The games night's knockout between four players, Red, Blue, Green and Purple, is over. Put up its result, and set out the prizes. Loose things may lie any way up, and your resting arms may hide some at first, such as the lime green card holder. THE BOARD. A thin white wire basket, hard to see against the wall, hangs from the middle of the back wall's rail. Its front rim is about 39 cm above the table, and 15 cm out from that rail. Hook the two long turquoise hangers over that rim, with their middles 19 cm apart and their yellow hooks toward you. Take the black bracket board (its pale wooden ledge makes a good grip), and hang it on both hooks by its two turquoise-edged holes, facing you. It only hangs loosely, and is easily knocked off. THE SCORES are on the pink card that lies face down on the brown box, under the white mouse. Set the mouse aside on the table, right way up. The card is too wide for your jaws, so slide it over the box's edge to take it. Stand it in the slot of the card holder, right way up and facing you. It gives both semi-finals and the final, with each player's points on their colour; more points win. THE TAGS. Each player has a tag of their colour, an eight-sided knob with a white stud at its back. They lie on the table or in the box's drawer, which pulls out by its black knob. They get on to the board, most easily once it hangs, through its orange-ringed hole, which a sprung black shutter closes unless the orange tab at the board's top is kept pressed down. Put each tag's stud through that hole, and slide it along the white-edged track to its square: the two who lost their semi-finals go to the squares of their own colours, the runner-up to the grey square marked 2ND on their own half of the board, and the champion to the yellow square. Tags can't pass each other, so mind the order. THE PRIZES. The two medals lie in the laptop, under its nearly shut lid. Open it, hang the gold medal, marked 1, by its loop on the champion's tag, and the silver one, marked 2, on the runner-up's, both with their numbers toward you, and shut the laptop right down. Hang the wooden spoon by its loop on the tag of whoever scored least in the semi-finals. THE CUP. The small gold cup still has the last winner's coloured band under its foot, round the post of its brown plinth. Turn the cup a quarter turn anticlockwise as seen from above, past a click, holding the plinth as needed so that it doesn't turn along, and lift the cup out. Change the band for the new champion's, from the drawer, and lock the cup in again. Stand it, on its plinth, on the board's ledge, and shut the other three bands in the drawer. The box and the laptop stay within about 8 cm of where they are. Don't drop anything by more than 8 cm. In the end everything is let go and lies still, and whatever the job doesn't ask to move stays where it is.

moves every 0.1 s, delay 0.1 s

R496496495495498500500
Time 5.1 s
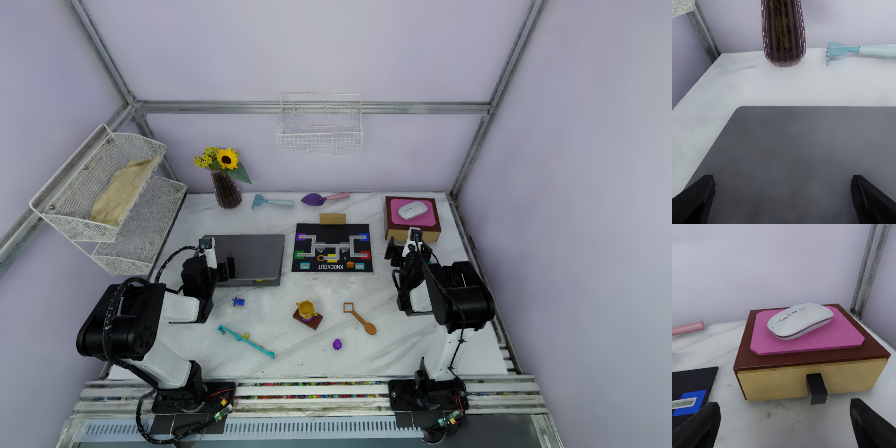C551 R564699391517520597598506482091 L403704378487542590599509510092

R492492491490496500500
R475489479489492500500
R459491469489488500500
R445505460486484500500
R442516455484483499500
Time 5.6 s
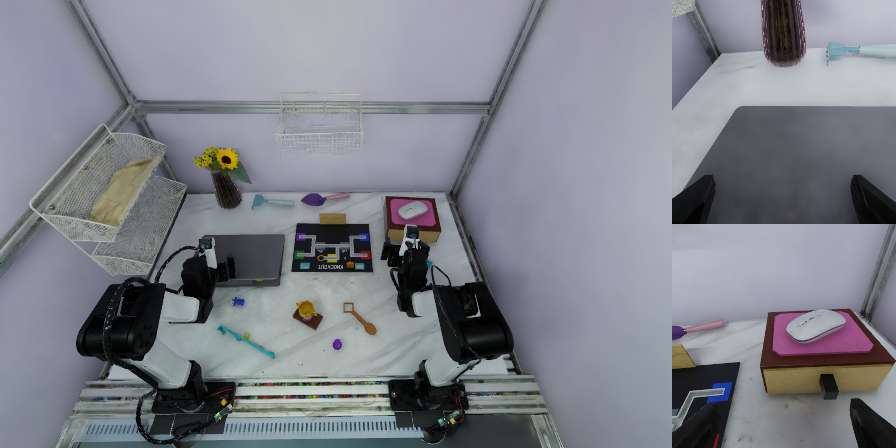C551 R556692386508525596599505490091 L403704378487542590599509510092

R444516455484484498500
R445514456486485497500
R447511457487486497500
R449510457488486496500
R450508458488487496500
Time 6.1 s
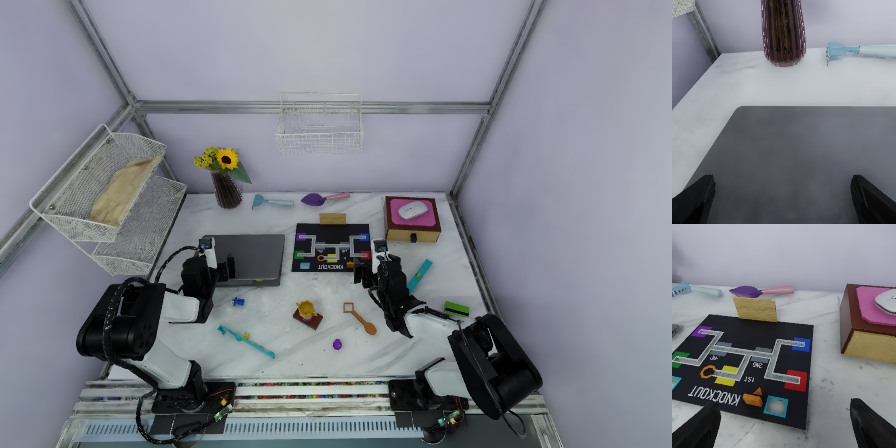C551 R526694367480540589598504520091 L403704378487542590599509510092

R449504460490487496500
R446498462491486496500
R445494464492486496500
R445493464493486496500
R445496463493486495500
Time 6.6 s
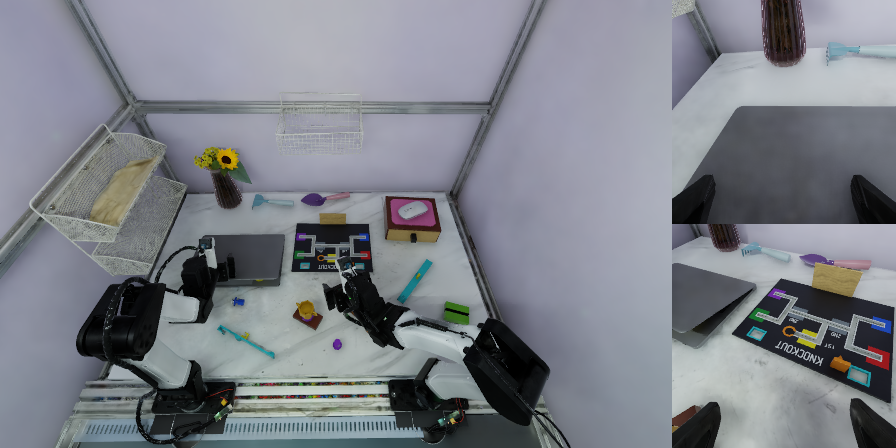C551 R501694350460551576589503545091 L403704378487542590599509510092

R445502462492486493500
R445503462492486492500
R444500463493485493500
R443499463494485494500
R441502462495484495500
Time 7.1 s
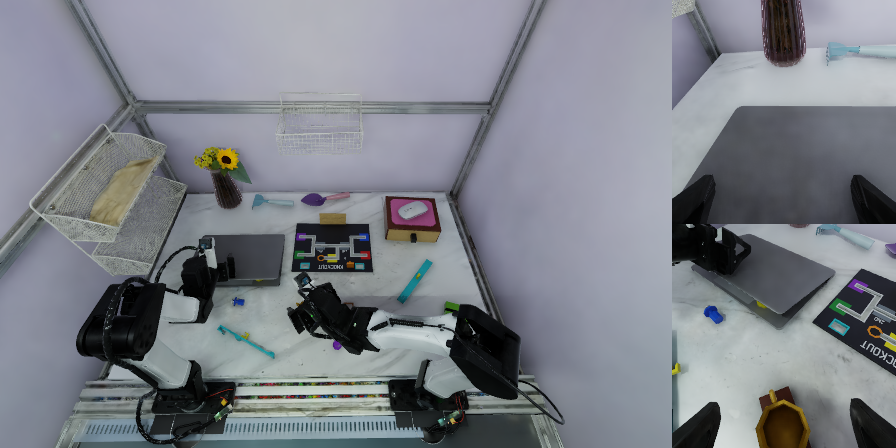C551 R476694335448560560576501565091 L403704378487542590599509510092

R438506460495483495500
R442518462495483494500
R446527464496483493500
R456531469496485492500
R463531473497486493500
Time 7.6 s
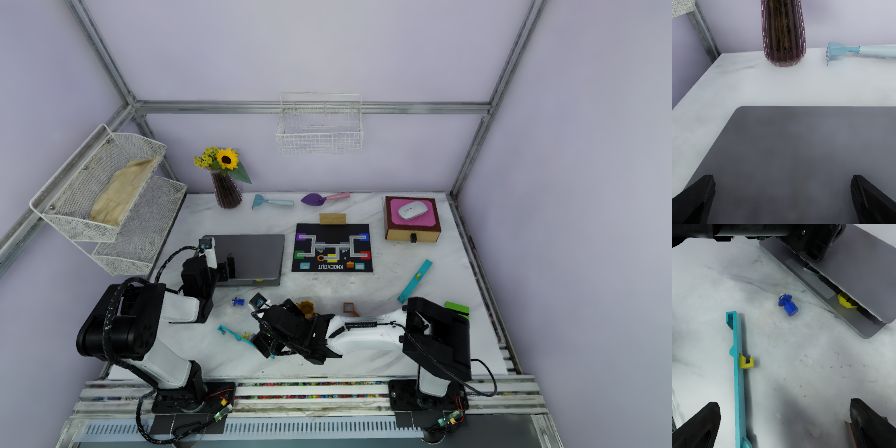C551 R453703320442569544560501580091 L403704378487542590599509510092

R470522480498489495500
R475517484499491496500
R483508490500494498500
R489502494501496499500
R494498496
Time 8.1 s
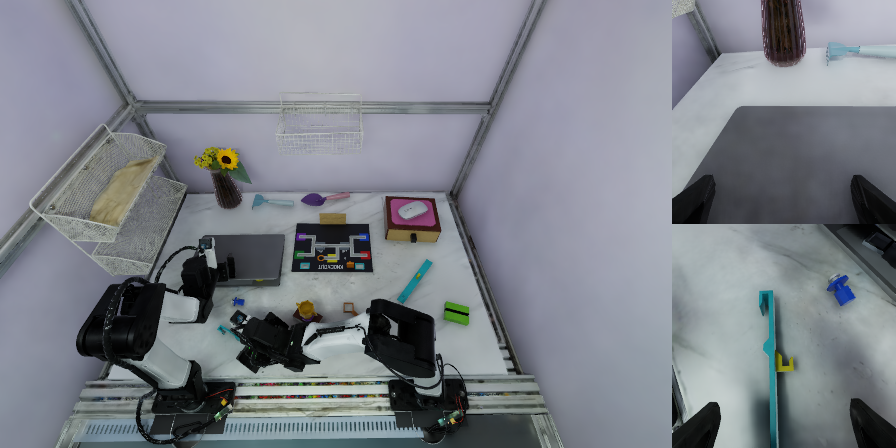C551 R445711315442573536553500585091 L403704378487542590599509510092

R495497497
R495497498
R495497498
R496498498
R498501498
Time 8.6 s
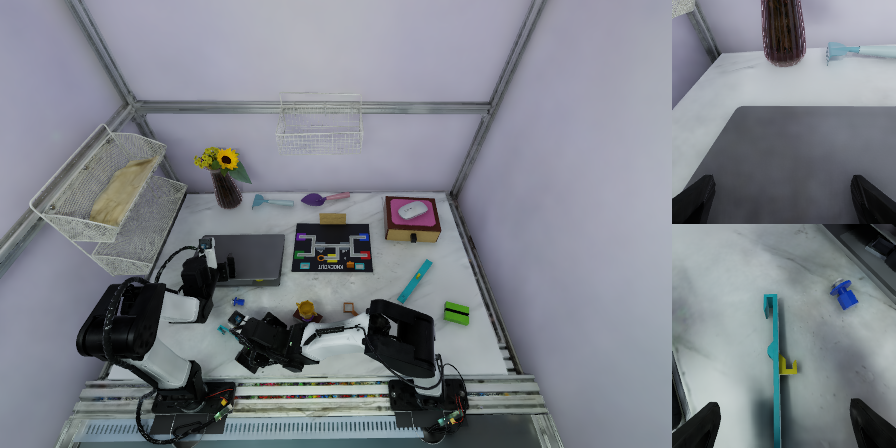C551 R444710315441572536552499585091 L403704378487542590599509510092

R500503499
R501503500
hold
hold
hold
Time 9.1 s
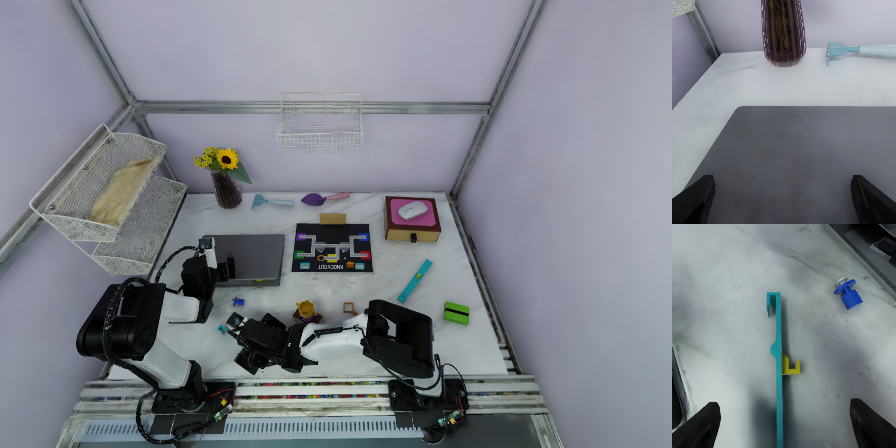C551 R444711315442573536551499586091 L403704378487542590599509510092

hold
R500507499500500501484
R500514498500500501484
R500519498499500501476
R502522497499500500484
R504521496499500500491
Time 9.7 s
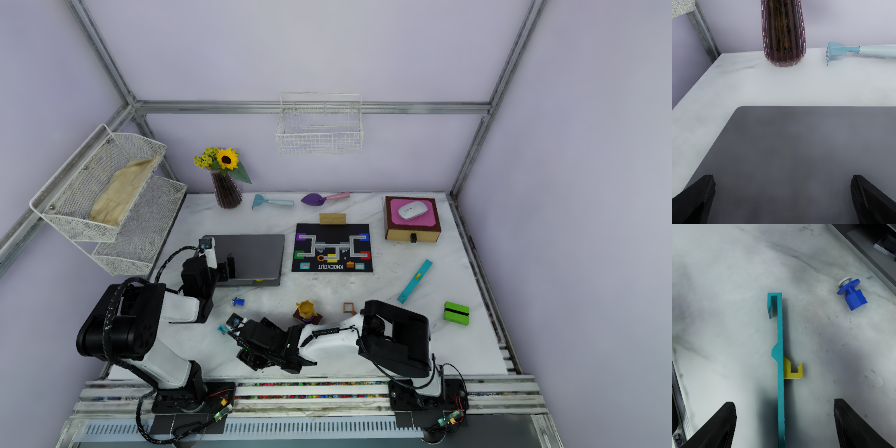C551 R443714315441572536551499586061 L403704378487542590599509510092

R503515496
R503513497499500501484
R503512497499500501484
R504515497499500501492
R505517497
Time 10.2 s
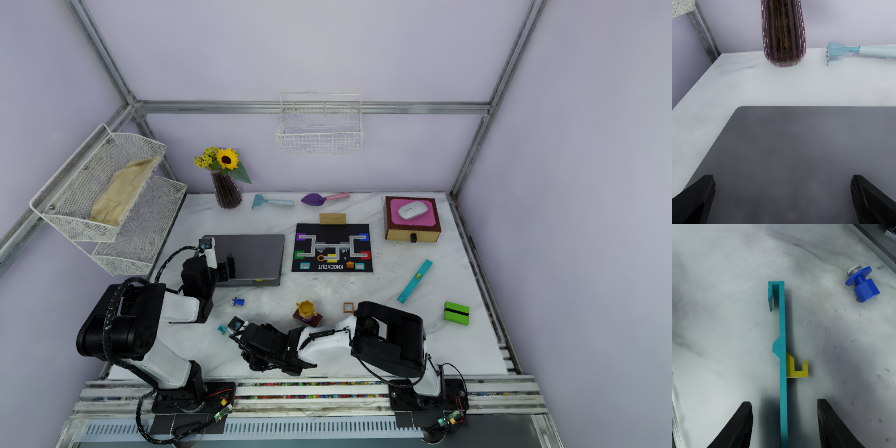C551 R443717314441572536551499586045 L403704378487542590599509510092

R505517496
R504512497
R503508497
R504506497
R504506498
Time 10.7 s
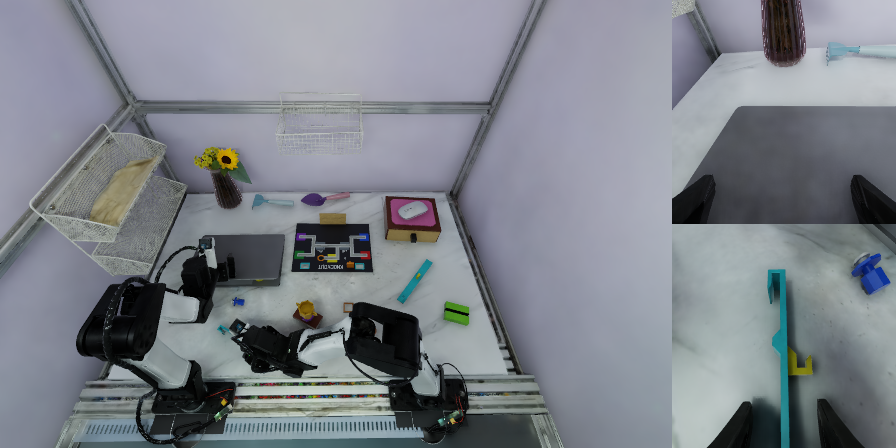C551 R443720314440572536551499586045 L403704378487542590599509510092

R505507497
R505507497
R505506498
R502503499
hold
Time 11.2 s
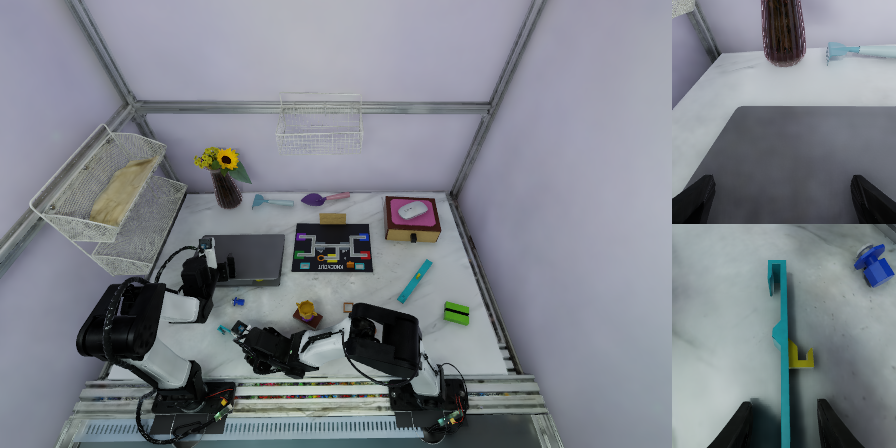C551 R444721313441572535550499586045 L403704378487542590599509510092

R500501500500500500460
R501501500500500500460
R501502500500500500478
R501502500
R502502500
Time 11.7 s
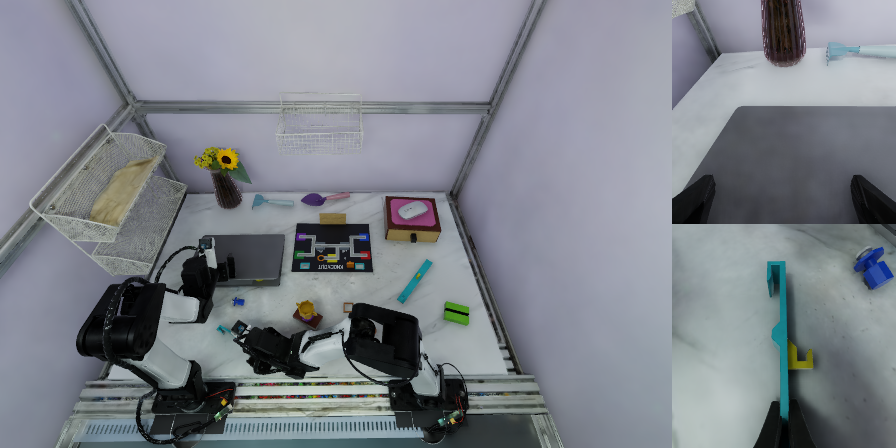C551 R443721313440572535550500586005 L403704378487542590599509510092

R502502500
R501502500
R502502500
R502502500
R502502500
R502502500
R502502500
R501502500
R501502500
R510494501502499493496
R519486503504498487496
R531470513512497481496 L502514494493501498500
R539454524520496478496 L505528487486502496500
R546445533529494473496 L511519484484503490500
R545438539534492471496 L518503484483504483500
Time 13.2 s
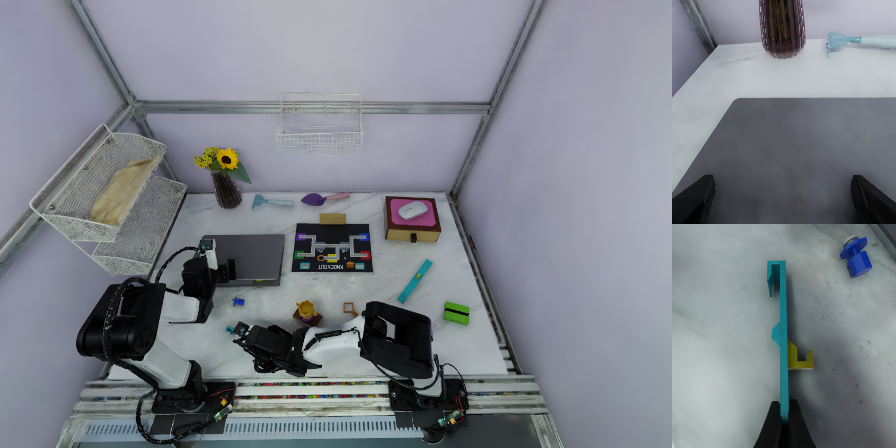C551 R452716315452578539545484588005 L404707377488548587599508509092

R544435544536490468496 L533480487485506475494
R546436545536489465496 L546465491485507468494
R549438545534488462496 L558467488480508464492
R550438544533488459496 L566476482473509462495
R550437543530488457496 L569483477467507462492
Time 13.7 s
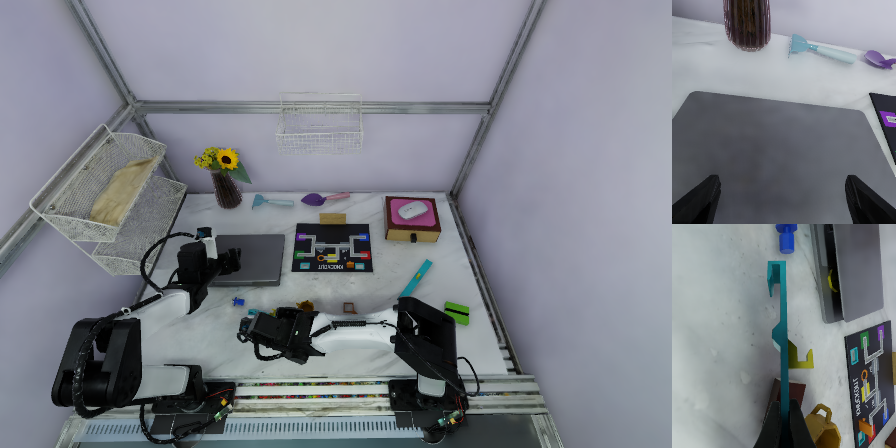C551 R470698329479574564510436576005 L419693376515559579597474501082

R549436542528488456496 L569484474464506462495
R550436541524489455496 L568481473461504464492
R550435540522489453496 L567482473458503466495
R549435539519490452496 L566483472454501469492
R549436538518490451496 L565481470452500472495
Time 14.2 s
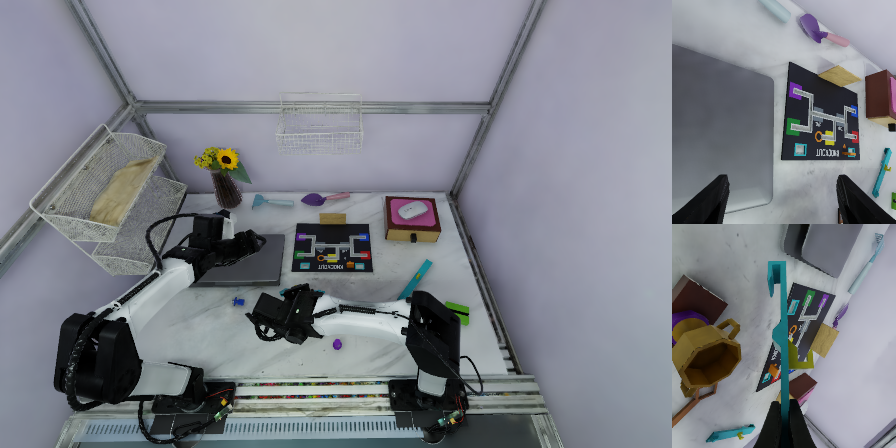C551 R485683343506560580460428557005 L446681373549571551578438512070

R548438537515492451496 L563479469449498475493
R548440536512493451496 L562477468447497478495
R543443533510495456496 L560476467444496482492
R539447530508497459496 L559476465442495485495
R533455523506498468496 L560476471446495488493
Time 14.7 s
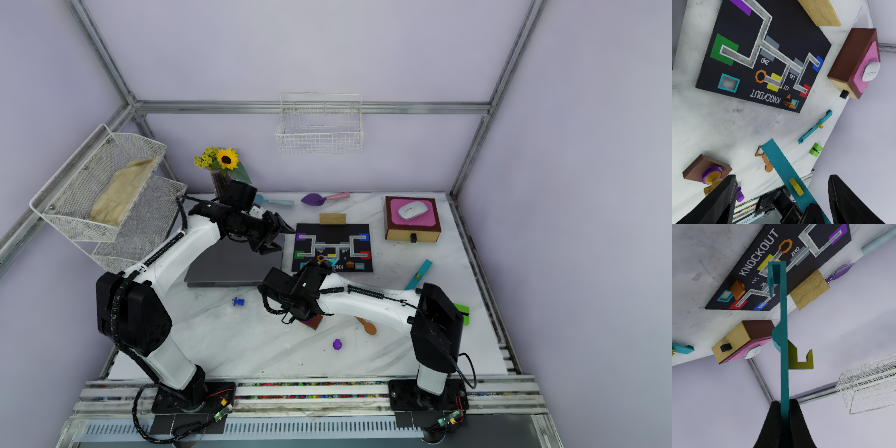C551 R499670356527544586424455547005 L472670371568572512560435548058

R528460518506500475496 L561476477449496490495
R519468511505500484496 L557485487461497492494
R513472506505500490496 L552496493470498494500
R508474504505500494496 L534509484476499498500
R507475503505501496496 L522515477481501501500
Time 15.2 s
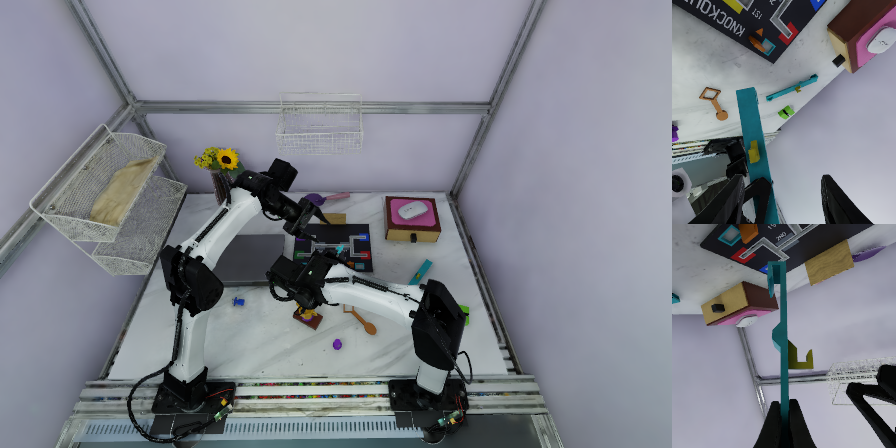C551 R504666360533538586416470545005 L496665372576564488552451569051

R507475503506501498496 L509511478486501501500
R507475503506501498496 L504506483489500501500
R506480502505501499496 L500502488492500500500
R506484501503501500496 L499499490493500500500
R504488500 L499499490494501500500
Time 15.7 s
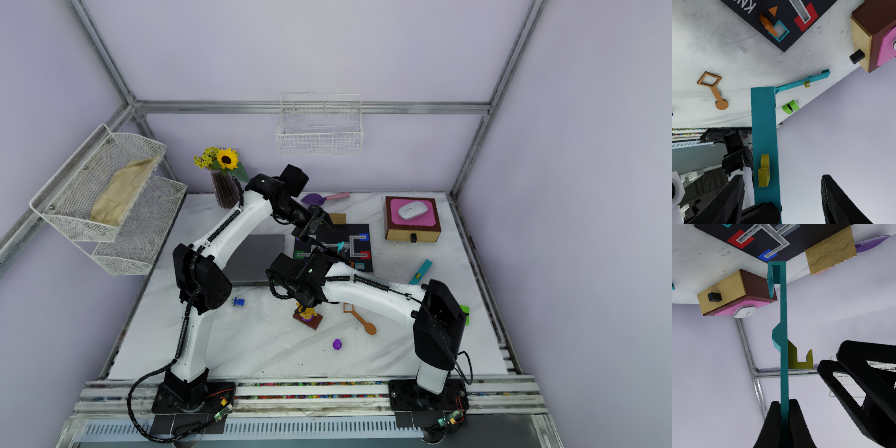C551 R505662361535534588415471545005 L499668368575564483553457573051

R503493500 L500499490494501500500
L500499491495501500500
L500499493496500500500
R499503500 L500499496
R499503500 L500499498
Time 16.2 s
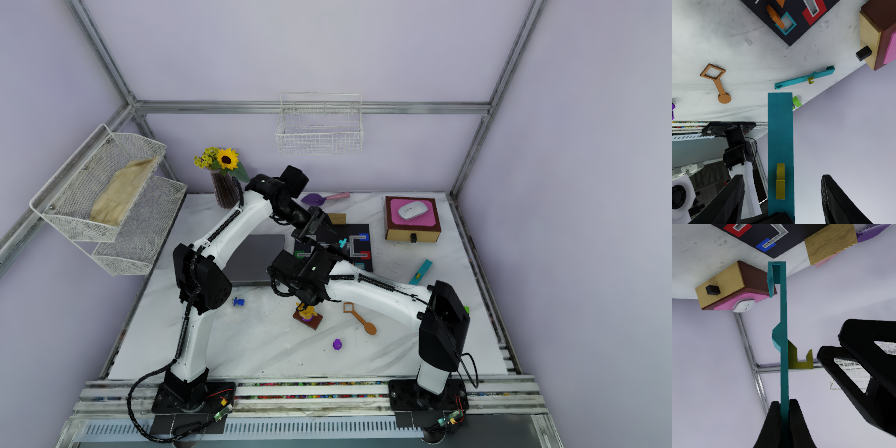C551 R506659361535533588416470544005 L499668366575563480553460575051

R499502500
R499503500
R499503500
R499502500
R499502500
R499502500
R499502500
R499502500
R499502500
R499502500
R499502500
R499502500
R499502500
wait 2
L507504497500499499500
L512508495
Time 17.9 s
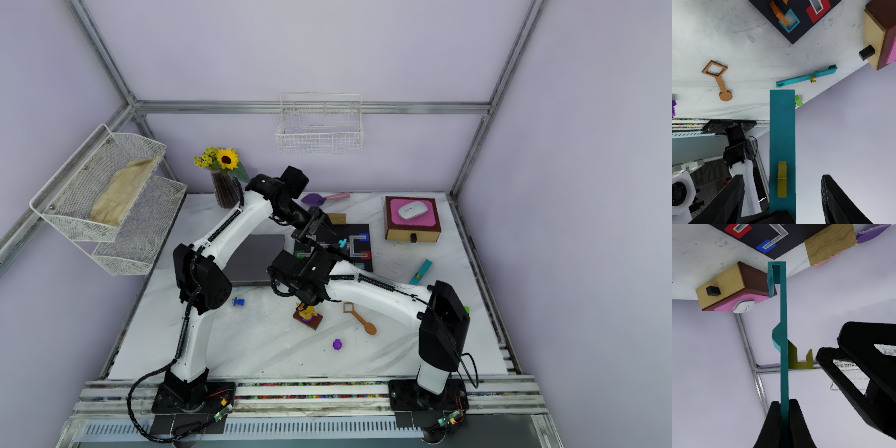C551 R506660361534533588416470545005 L499668366575563479553461576051

L515510492499498498500
L514505493501497497500
L508496497502497497500
L506492501504498497500
L506493502504498497500
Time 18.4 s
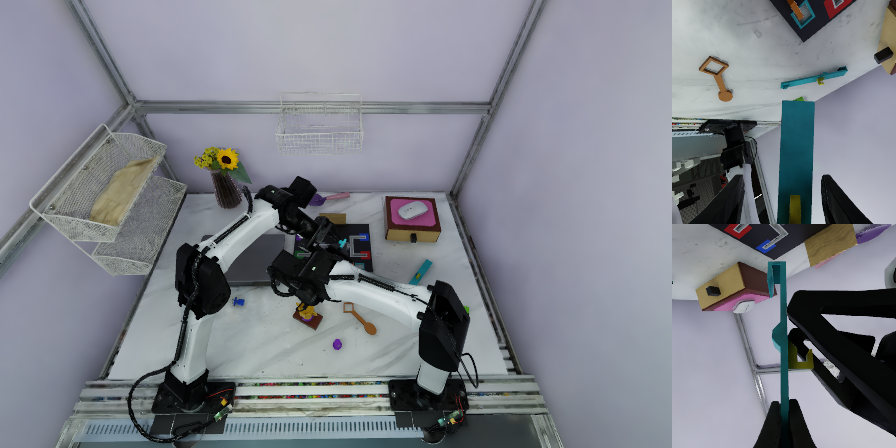C551 R506660361534533588416470545005 L504674363576562478552464578051

L506498500503499498500
L506501498
L506501498
L505501498
L502500499
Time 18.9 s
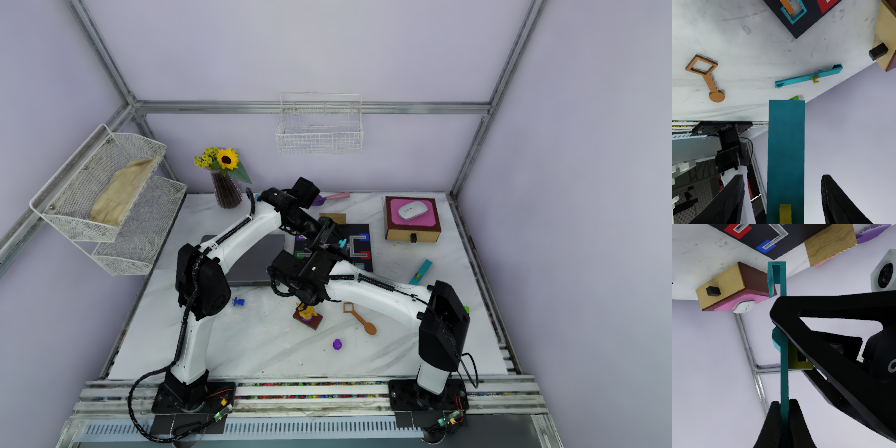C551 R505660361535533588416470545005 L507675363577561479551462577051

hold
L499498500
L498498500
L498498499
L498498499
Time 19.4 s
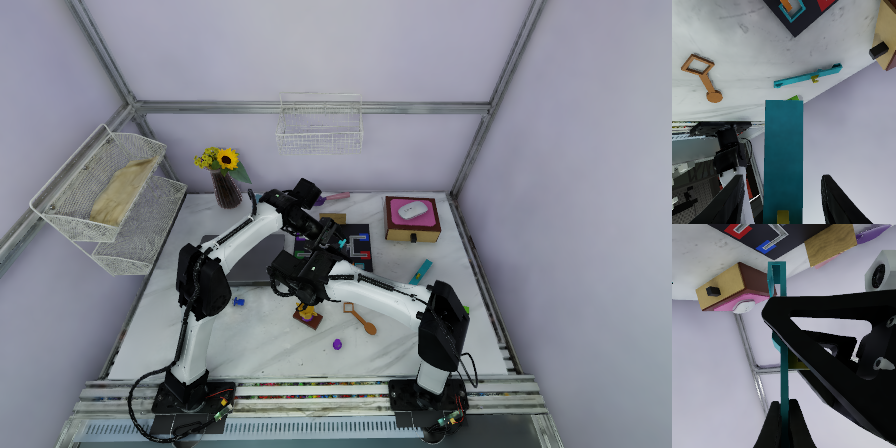C551 R505660361535533588416470545005 L507675363577561479551462578051

L498497500
L499497500
hold
hold
hold
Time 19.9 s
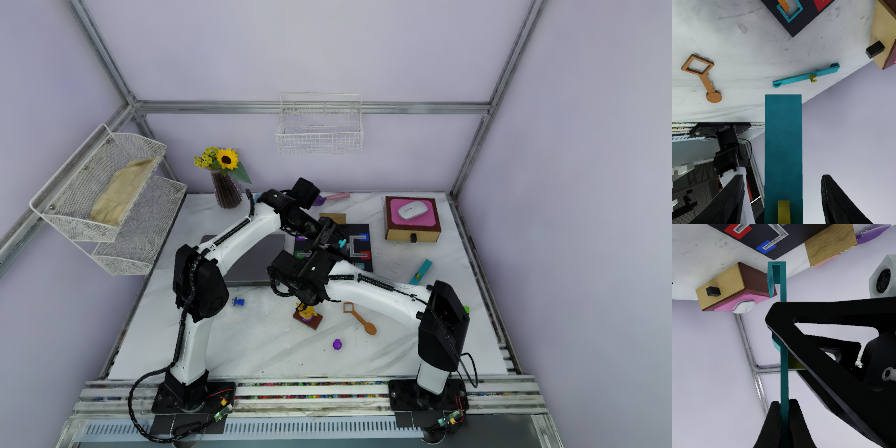C551 R505660361535533588416470545005 L507674362577561481550461577051

hold
L500501500499500500460
L500501500500500500460
L500501500500500500469
L500501500500500500477
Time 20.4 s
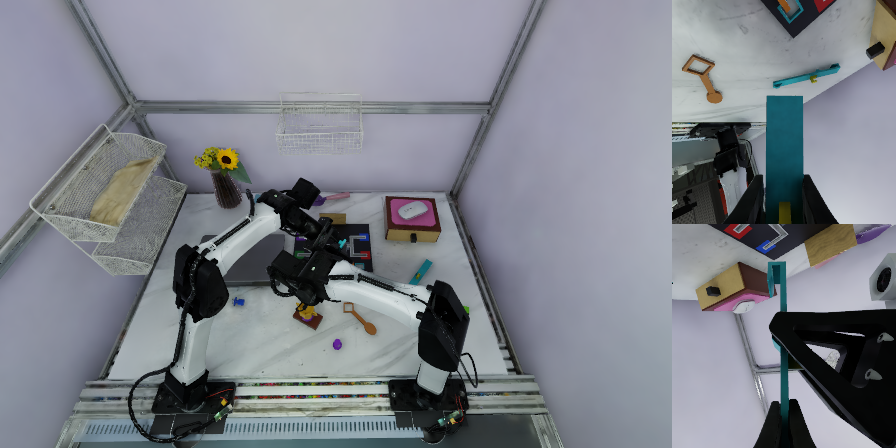C551 R505660361534533588416470545005 L507674362577561481550461577024

L501501500500500500477
L501501500500500500477
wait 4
R500499500501500500526
R500499500501500500526
R501499500501500500518
R501499499
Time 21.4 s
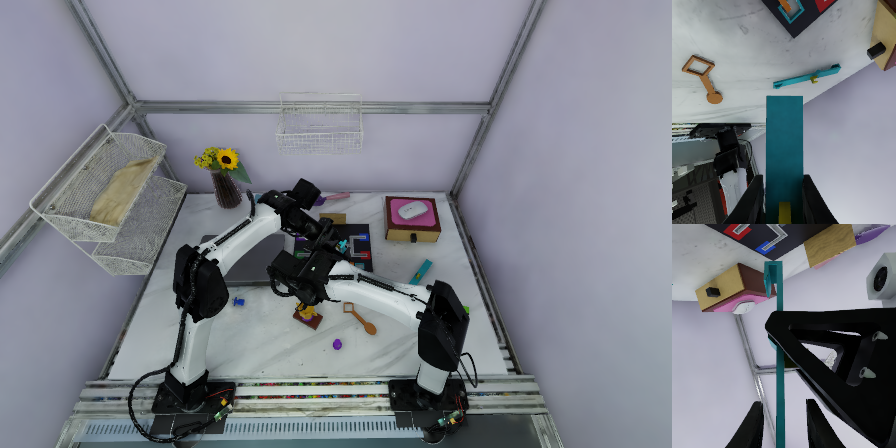C551 R505660361534533588416469544029 L507675362577561481550461577024

R502500499 L498499501
R502500499 L498499501
R502500499 L498499501
hold
hold
hold
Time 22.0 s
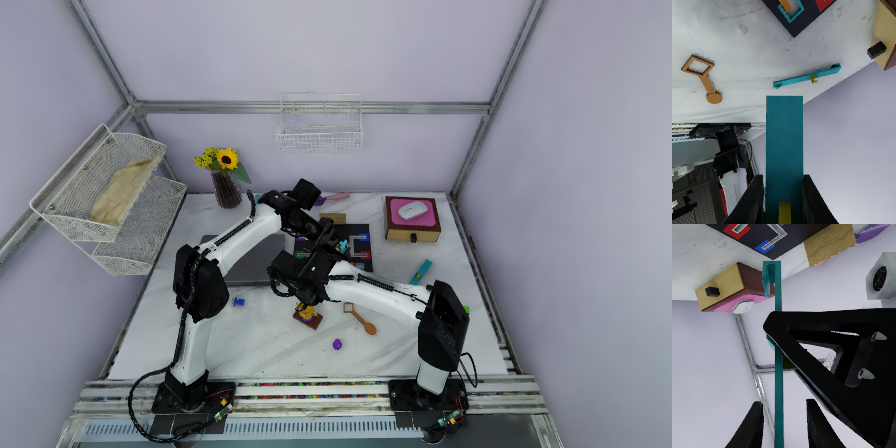C551 R505660361535533588416470544029 L507674362577561481550461577024

hold
hold
hold
R502497484500504505500
R502494468501508511500
R492496463503512524500
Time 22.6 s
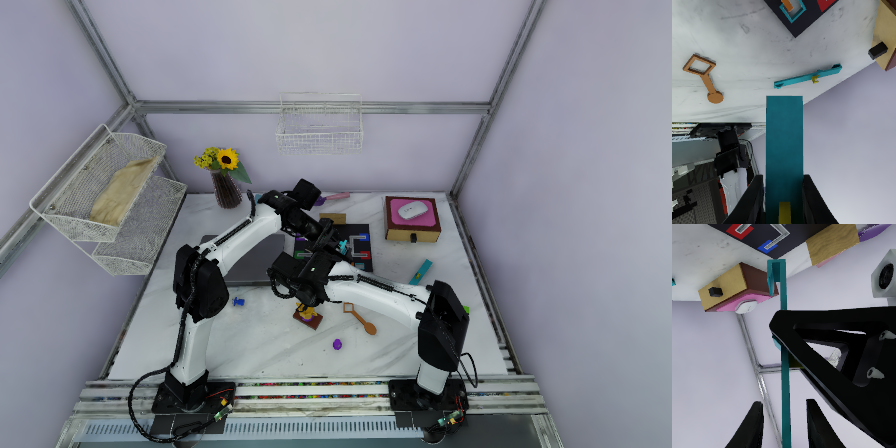C551 R506659358536533587418466546029 L507675362577561481550461577024

R484501467505516536500
R504515474504522540500
R524524478503527540500
R542531482502530538507
R552530484502532539507
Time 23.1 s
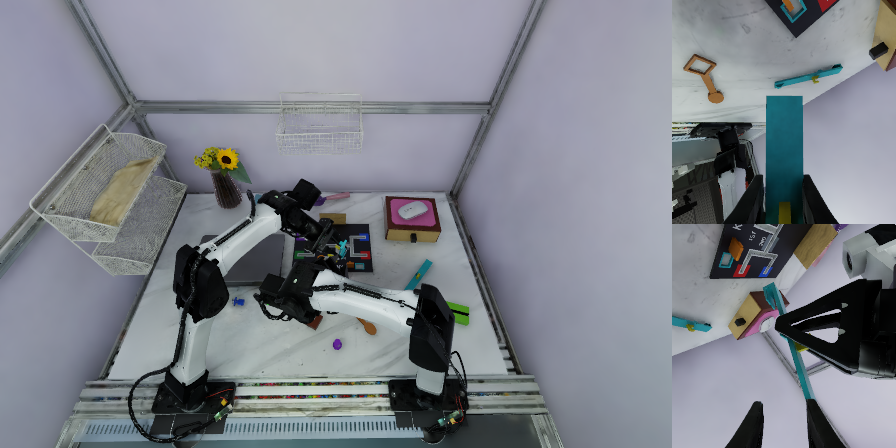C551 R508663348539541582450435557032 L507675362577561481550461577024

R551527492505533542506
R543526498507533544500
R534529505509532544500
R529531511510532544500
R527531515512532544505
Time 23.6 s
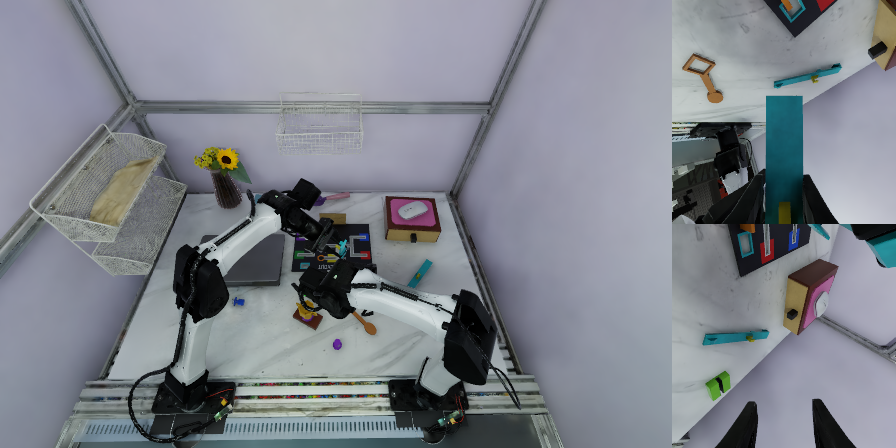C551 R531672347550553569502420560038 L507674362577561481550461577024

R525529518513533544505
R524528519515533543505 L500501501502502500490
R523526520516532542500 L499502501504503501490
R523525519517532541500 L494493515516504499490
R523523520518532541500 L489486528527504498490
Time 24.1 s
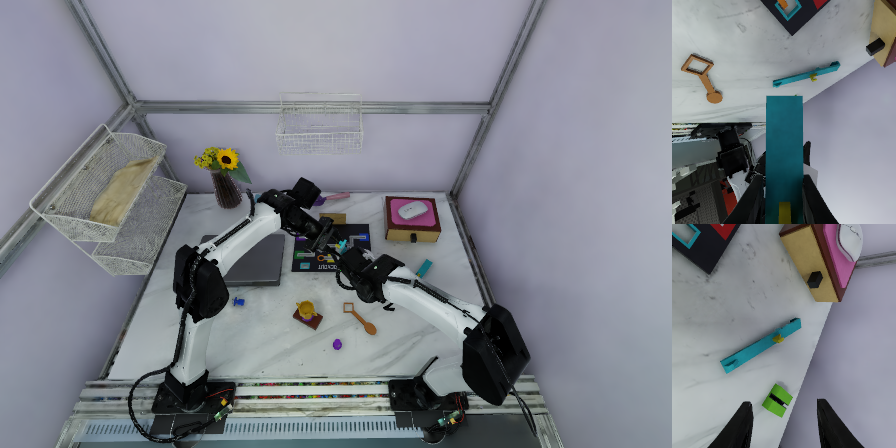C551 R553685351553566553563427528044 L507673362577561481552458574024

R523521524519533541500 L484480535539504499490
R523520528520534540500 L480473539549503498490
R521518534521535539506 L478469537554503500490
R519516539522535538506 L479469537556503502490
R517515545523536536506 L480471541558501504490
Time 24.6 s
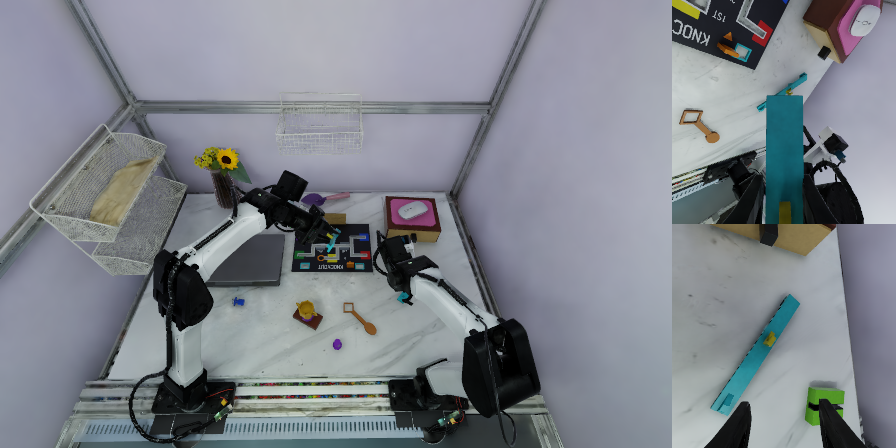C551 R570695355549577542587458475050 L500664371578562507554427542024

R515516550523536535500 L480474543558499505490
R513517549521532530500 L478473544558497507490
R512514549521528526500 L477467545559495508490
R505515537516518519500 L475461545560492509490
R499518525511510513500 L474457543560490509490
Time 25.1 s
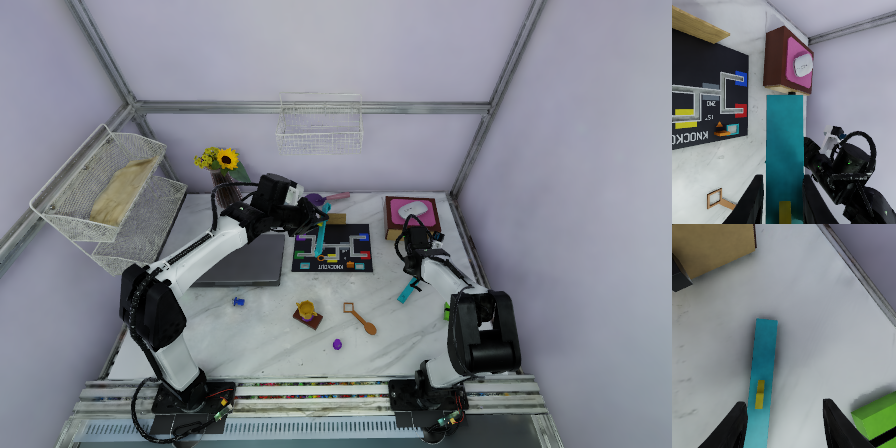C551 R579708364543584533574488434053 L492658382574552542561421492024

R493511518508504509500 L472454542560487510490
R492506514506501506500 L470452541560484511490
R493502512505500505500 L467451539558480512490
R493501511505499504500 L465449537557477512490
R494501510504499504500 L462447534555474513490
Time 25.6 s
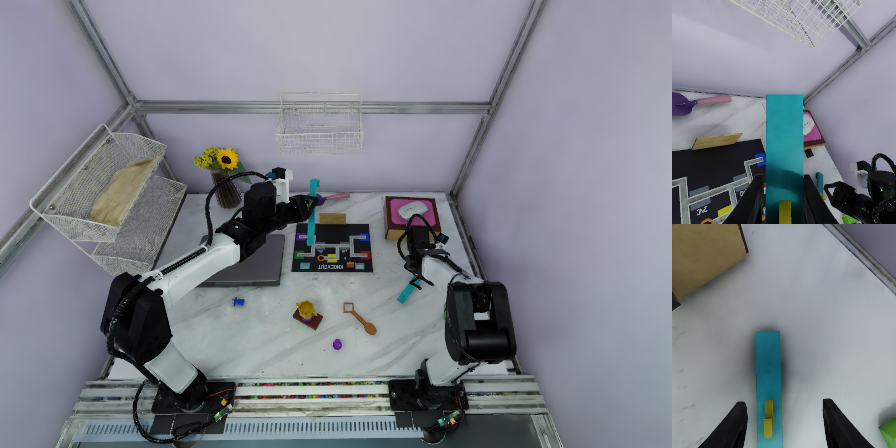C551 R579710366541584535571494430053 L484649393561526575574448457024

R494501510504498504500 L459446531554471513490
R495501508503499503500 L458452530550467513490
R496501506502499502500 L458462529546464513490
R498501503 L459477531538460513490
L459483530533458513490
